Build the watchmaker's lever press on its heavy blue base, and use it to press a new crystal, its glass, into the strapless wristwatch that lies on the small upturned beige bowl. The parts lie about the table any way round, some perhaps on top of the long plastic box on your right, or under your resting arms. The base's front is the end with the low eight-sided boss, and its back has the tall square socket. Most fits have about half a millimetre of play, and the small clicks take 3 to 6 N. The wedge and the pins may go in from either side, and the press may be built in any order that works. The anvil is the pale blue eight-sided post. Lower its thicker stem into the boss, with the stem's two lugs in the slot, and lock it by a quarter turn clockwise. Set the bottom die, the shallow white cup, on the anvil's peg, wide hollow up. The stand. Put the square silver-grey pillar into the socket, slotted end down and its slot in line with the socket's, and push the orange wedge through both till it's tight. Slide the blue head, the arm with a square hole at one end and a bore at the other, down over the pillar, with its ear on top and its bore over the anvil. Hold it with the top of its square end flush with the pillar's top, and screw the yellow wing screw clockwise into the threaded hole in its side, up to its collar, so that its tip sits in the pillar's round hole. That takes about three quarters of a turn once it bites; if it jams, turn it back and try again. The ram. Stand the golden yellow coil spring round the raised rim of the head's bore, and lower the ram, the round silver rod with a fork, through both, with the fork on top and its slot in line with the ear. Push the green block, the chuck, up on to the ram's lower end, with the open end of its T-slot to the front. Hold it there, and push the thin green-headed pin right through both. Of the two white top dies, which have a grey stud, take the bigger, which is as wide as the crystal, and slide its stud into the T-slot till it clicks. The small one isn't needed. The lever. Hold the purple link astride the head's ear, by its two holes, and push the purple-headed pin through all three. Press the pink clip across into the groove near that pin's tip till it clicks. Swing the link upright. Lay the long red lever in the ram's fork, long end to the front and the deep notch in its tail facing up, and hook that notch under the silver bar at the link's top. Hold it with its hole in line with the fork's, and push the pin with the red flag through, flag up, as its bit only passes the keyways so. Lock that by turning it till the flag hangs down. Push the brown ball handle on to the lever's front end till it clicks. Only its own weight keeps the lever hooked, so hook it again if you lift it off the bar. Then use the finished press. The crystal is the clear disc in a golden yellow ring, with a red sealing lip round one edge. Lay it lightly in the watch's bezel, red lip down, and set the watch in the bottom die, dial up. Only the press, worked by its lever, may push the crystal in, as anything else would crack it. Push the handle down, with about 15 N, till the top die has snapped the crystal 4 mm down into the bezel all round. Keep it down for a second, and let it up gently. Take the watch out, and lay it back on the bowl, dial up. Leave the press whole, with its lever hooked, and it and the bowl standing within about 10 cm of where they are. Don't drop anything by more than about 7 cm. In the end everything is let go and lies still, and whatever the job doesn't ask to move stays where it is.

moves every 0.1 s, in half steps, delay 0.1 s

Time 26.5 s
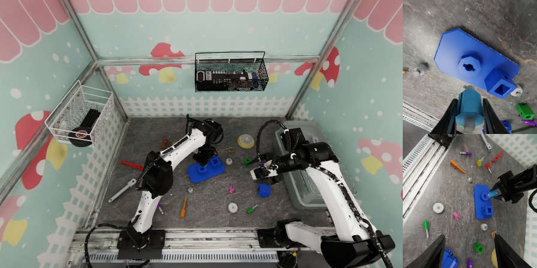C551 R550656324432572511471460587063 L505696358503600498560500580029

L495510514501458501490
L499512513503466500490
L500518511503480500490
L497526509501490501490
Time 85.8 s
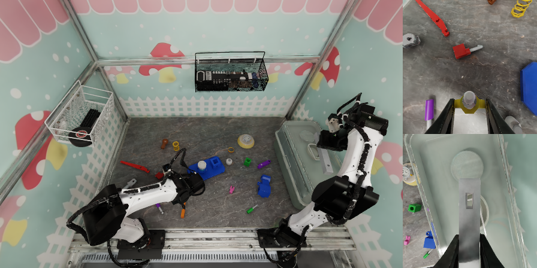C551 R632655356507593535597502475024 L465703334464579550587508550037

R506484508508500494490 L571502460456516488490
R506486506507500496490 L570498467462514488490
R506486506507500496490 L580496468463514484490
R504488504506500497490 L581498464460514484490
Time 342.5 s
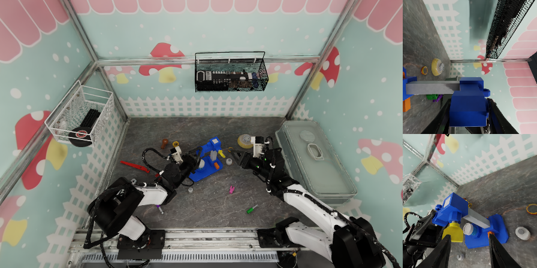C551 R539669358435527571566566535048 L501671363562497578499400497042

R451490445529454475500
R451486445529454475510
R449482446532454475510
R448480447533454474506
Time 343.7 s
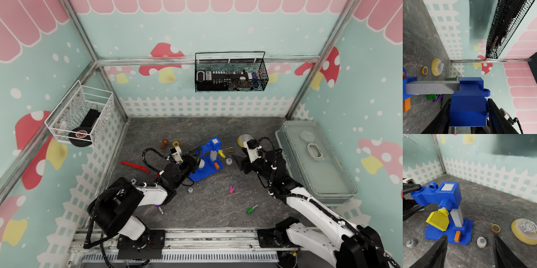C551 R542668357442530576581506559057 L501671363562497578499400497042

R444484452536454471500
R442484450535454469500
R442486450535454469500
R444488452535454469500
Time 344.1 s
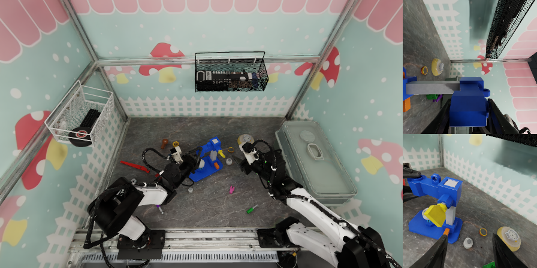C551 R542667357445529579575476561057 L501671363562497578499400497042

R444490455535456469500
R442494453533456471500
R441494452533456471500
R442494453533456471500
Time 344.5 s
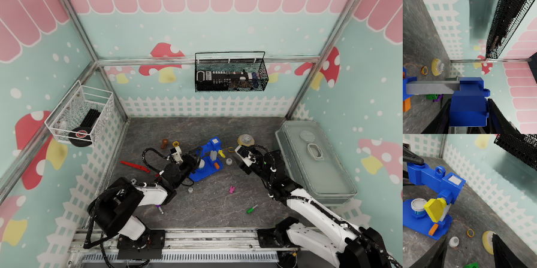C551 R542667357448528581566452559057 L501671363562497578499400497042

R442498453535456469500
R442502453533456471500
R441502452533458471500
R439500453532458472500
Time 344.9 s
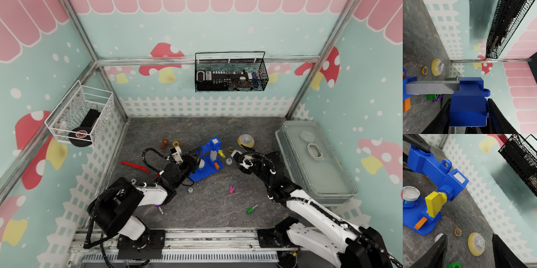C551 R542667357451526583552432552057 L501671363562497578499400497042

R438498455532458472500
R440498456532460472500
R440500456531460474500
R440504456531460474500
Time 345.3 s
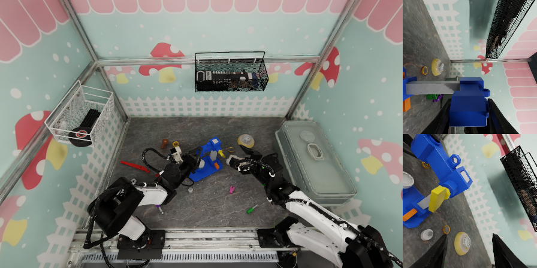C551 R542666357453522586536417542057 L501671363562497578499400497042

R440504456529460475500
R438506458528462477500
R437506456528462477500
R437508459525462477500
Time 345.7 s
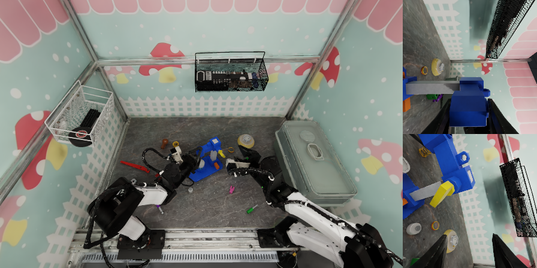C551 R542666356456518588521407530057 L501671363562497578498400497042

R437506459525462477500
R437506459524462478500
R435508458525462480500
R435510458524464481500
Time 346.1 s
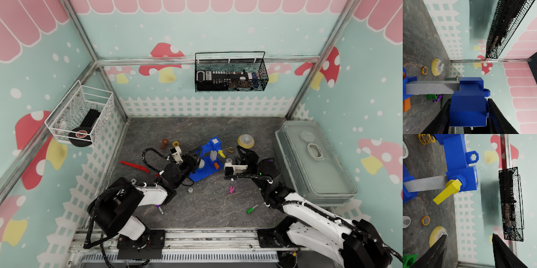C551 R541667357458515590507402519057 L501671363562497578498400497042

R435508458522464482500
R435504458522464482500
R438502458521464484500
R438504458521464484500
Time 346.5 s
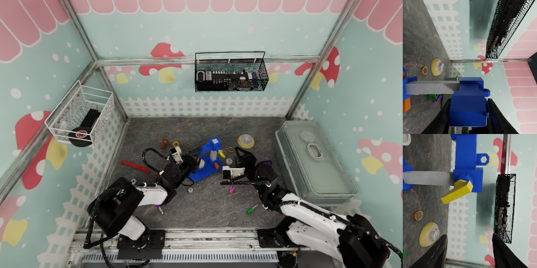C551 R540668357460511591494401509057 L501671363562497578498400497042

R438506458519464485500
R437506459514464491500
R438504458508464497500
R438502458504462501500
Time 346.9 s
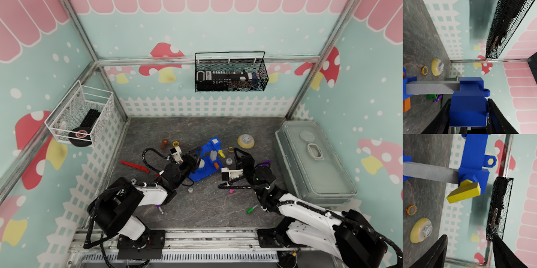C551 R540669357462508592484401502057 L501671363562497578498400497042

R440504456502462504500
R440506456500460503500
R440508456499460504500
R444506460499462504500
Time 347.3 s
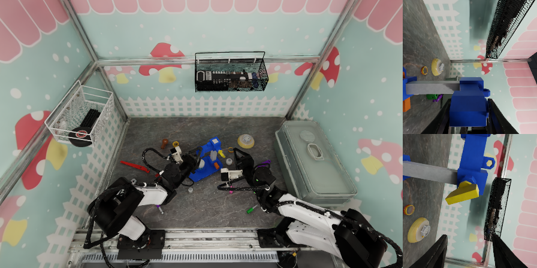C551 R540668356462507592484401500057 L501671363562497578498400497042

R453500469499466504500
R460496475500472506500
R467494480500476503500
R474498484500482503500
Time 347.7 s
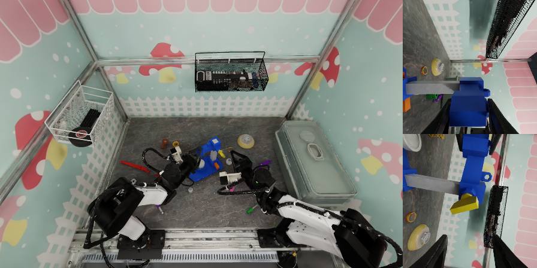C551 R536669353454506589484401499057 L501671363562497578498400497042

R481500488499486501500
R486502492499490501500
R493504496497494500500
R496504499
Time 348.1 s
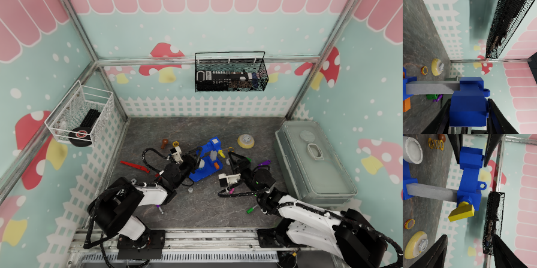C551 R533668352448506585485401498057 L501671363562497578498400497042

R500502500
R503502503
R503504503
R503504503
R503504503
hold
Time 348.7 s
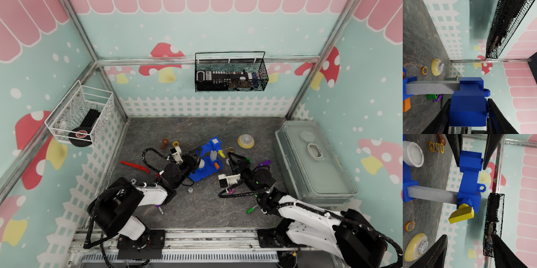C551 R532669351447506585486401498057 L501671363562497578498400497042

hold
hold
R499500501507502496500
R497500500511502491500
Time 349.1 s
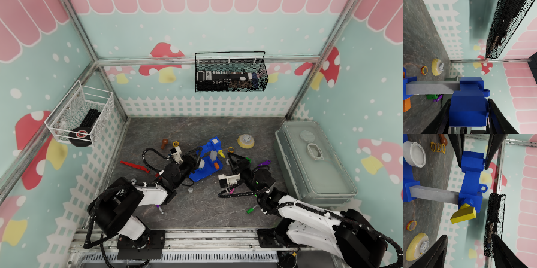C551 R533669351447507585485401499057 L501671363562497578498400497042

R497500500515504487500
R497502500519504485500
R499502501521506484500
R500502503522508482500
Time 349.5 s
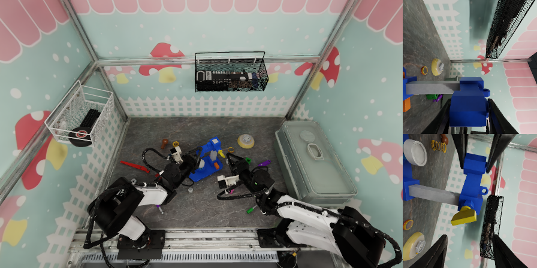C551 R531670351447506585480402494057 L501671363562497578498400497042

R499496501524508484500
R499494501525508485500
R501494501524508487500
R501494501524508487500
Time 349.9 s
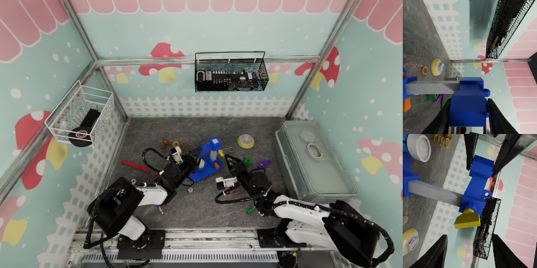C551 R530671351449503586472405487057 L501671363562497578498400497042

R500492500524510487500
R497494500524510487500
R499498501520508488500
R500502503515508490500
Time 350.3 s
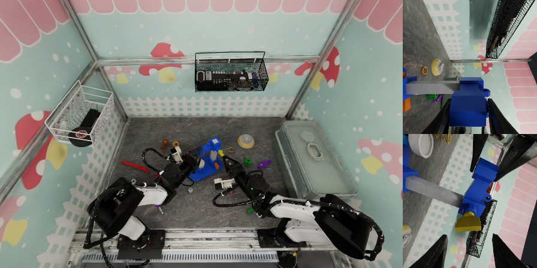C551 R529672351450499587465408480057 L501671363562497578498400497042

R501502501512506490500
R500502500510504493500
R503498500507504496500
R506498500506504497500
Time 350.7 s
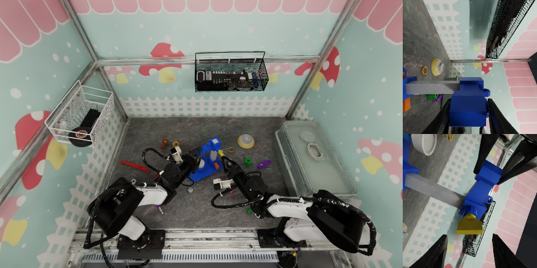C551 R528673351451498587462411477057 L501671363562497578498400497042

R504500498
hold
hold
hold
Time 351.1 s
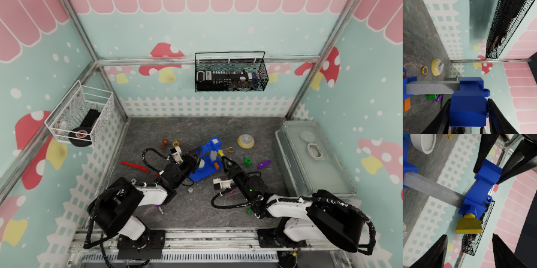C551 R528673351452497588461411476057 L501671363562497578498400497042

hold
hold
hold
hold
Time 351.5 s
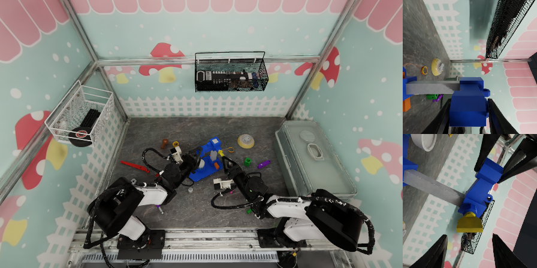C551 R529673351453496588460412475057 L501671363562497578498400497042

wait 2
R496500507
R490498513501498499500
R488498519
R482488522503498500500
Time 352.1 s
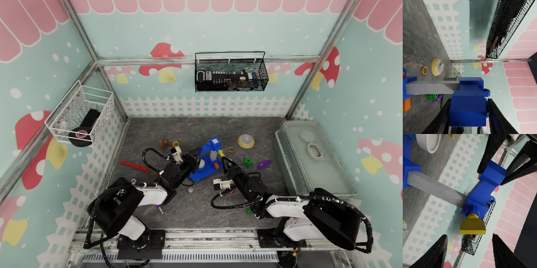C551 R529674351453497588459412476057 L501671363562497578498400497042

R488478519
R488472519506498503500
R489478520
R488482522
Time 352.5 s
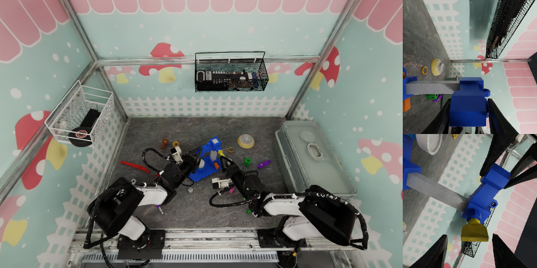C551 R527675353453498588458413476057 L501671363562497578498400497042

R488484522
R488482522
R489480520
R490480516
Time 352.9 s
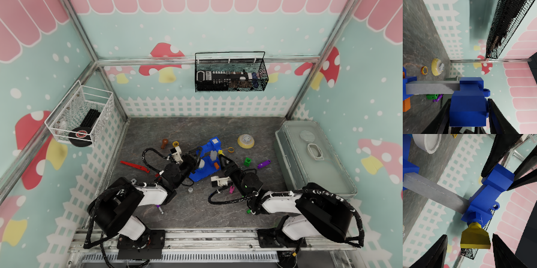C551 R526675355453499588457413476057 L501671363562497578498400497042

R492482512
R493484510
R495482509
R495480509
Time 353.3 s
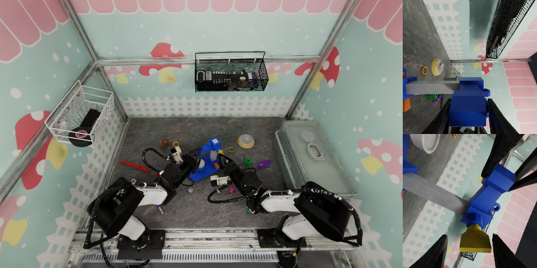C551 R526675356453499588457413476057 L501671363562497578498400497042

R495480509
R496484507
R499490504
hold
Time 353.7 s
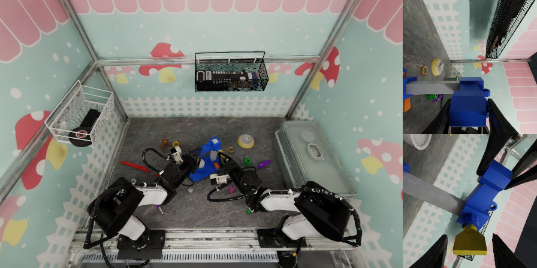C551 R525673357453497588458413475057 L501671363562497578498400497042

hold
hold
R500498500499502499476
R500500500499502499476
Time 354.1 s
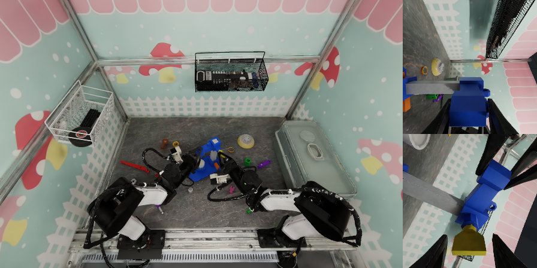C551 R525673357452497588459413474057 L501671363562497578498400497042

R500500500499502499486
hold
R499500499499502501500
hold
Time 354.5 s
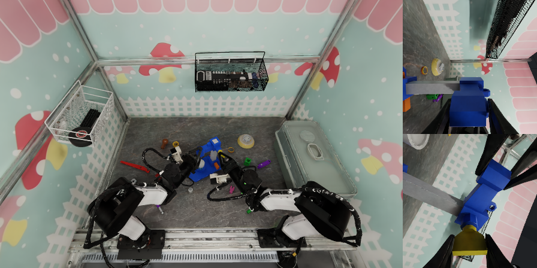C551 R525672357452497588458413474038 L501671363562497578498400497042

R500500503495500509506
R502502504490500516500
R502502504484500532500
R499502501478498540500
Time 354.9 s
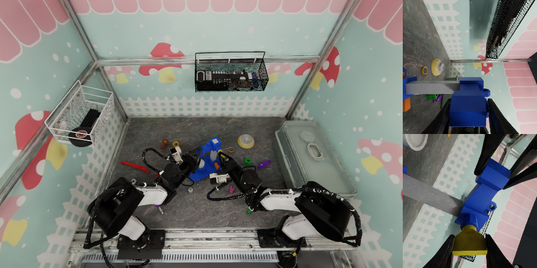C551 R525672357452497588461411476038 L501671363562497578498400497042

R499502501474498547500
R499502501473498552500
R499502501470498554500
R499502501470498554500
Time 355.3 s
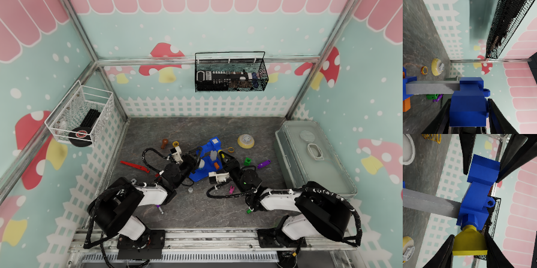C551 R524672357452497588480403486038 L501671363562497578498400497042

R497502503470498554500
R497502503470496554500
R497502503470496554500
R499502501470496554500
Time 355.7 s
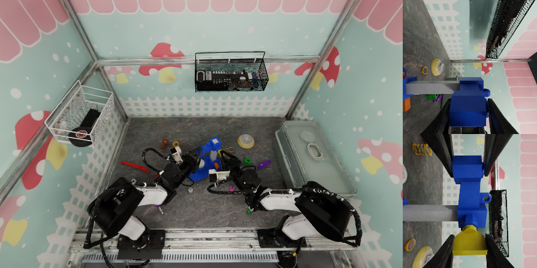C551 R524672358453498588501400498038 L501671363562497578498400497042

R499502501470496554500
R499504501470498554500
R497504503470498554500
R497502503472498556500
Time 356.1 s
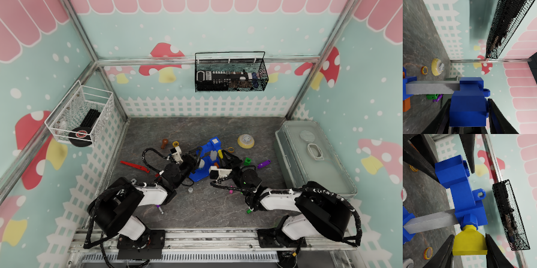C551 R524672358453498588525404511038 L501671363562497578498400497042

R496504502472496556500
R496504502472496556500
R497502503472496556500
R496502502472496556500
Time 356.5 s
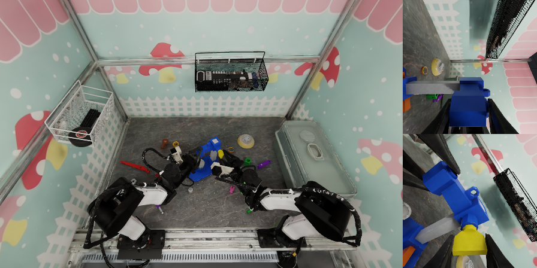C551 R524672358453498588550417524038 L501671363562497578498400497042

R496502502472496556500
R494502503472496556500
R494504503472496556500
R494502503472496556500
